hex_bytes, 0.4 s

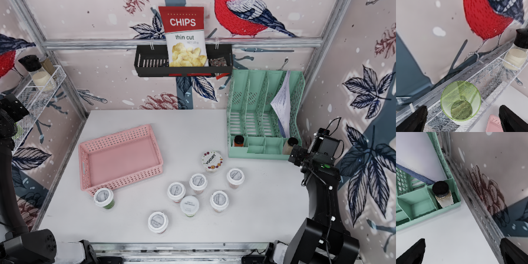R 410 689 457, 33 67 66, 89 0 -45, 84. L -581 434 438, -70 39 60, 65 1 76, 85. Camera 875, 0 76 64, 100 1 0

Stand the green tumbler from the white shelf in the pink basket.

80080080080080080000F8027FD8017F7806800000
